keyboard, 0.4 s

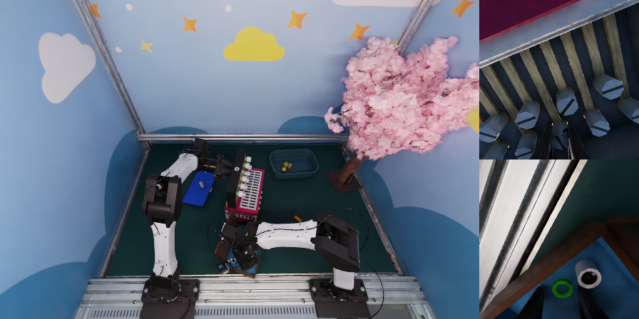R 19 885 225, -13 99 -8, -50 1 87, 35. L -6 704 537, 98 15 -10, 15 -34 93, 17. Camera 903, 1 76 65, 100 -1 0

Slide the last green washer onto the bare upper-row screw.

R> x1 L> x7
